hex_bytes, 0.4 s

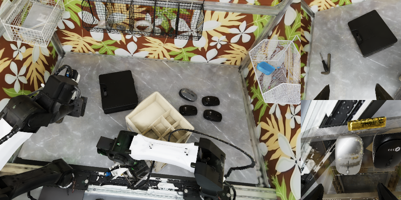R -37 778 172, 11 99 4, -54 2 84, 73. L -257 584 349, -1 74 67, 98 15 -16, 65. Camera 887, 2 86 52, 100 -3 0

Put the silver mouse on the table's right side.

8097F58827FF7EA7E43AF8008008008008008004DF
